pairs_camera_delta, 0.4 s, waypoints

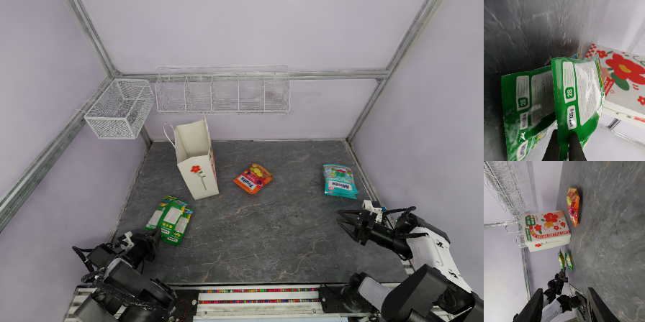R 336 190 649, -75 -30 60, 18 78 61, 45. L -315 268 732, 30 -40 87, -6 -91 -40, 8. Camera 792, 0 -64 -77

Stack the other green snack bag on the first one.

R: position x=+0 y=+0 z=+1 rotation rx=+0.2 ry=+0.2 rz=+0.0 grip=+1 | L: position x=+2 y=+0 z=+0 rotation rx=+0.3 ry=+0.8 rz=+0.3 grip=-8
